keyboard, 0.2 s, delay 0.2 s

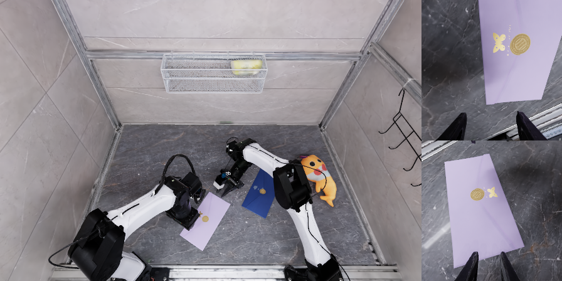R 51 854 421, -55 67 -50, -67 0 74, 25. L -91 837 293, 7 100 -6, 83 -9 -55, 55. Camera 905, 1 77 64, 100 -1 0

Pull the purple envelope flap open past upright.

R> x1 L> x1
